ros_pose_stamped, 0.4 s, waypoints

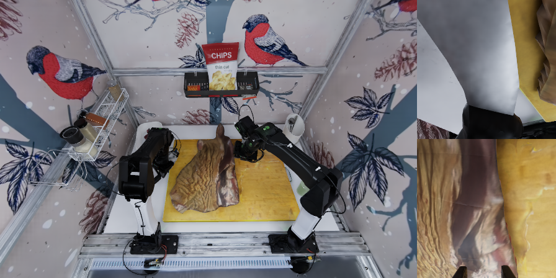R 322 -78 212, 23 22 -95, -18 -95 -27, 26. L 292 305 107, -28 19 -94, -55 -84 -1, 25. Camera -126 62 876, 65 0 -76, -1 -100 -1
right_pose: {position: {x: 0.3217, y: -0.0776, z: 0.2118}, orientation: {x: -0.981, y: 0.103, z: -0.103, w: 0.125}}
right_gripper: {position: 0.0263}
left_pose: {position: {x: 0.2922, y: 0.3051, z: 0.1067}, orientation: {x: -0.944, y: 0.281, z: 0.163, w: 0.052}}
left_gripper: {position: 0.0247}

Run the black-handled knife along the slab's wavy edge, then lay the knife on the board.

right_pose: {position: {x: 0.3236, y: -0.0767, z: 0.2300}, orientation: {x: -0.976, y: 0.092, z: -0.129, w: 0.150}}
right_gripper: {position: 0.0259}
left_pose: {position: {x: 0.3932, y: 0.2550, z: 0.0883}, orientation: {x: -0.989, y: 0.105, z: 0.109, w: 0.012}}
left_gripper: {position: 0.0000}
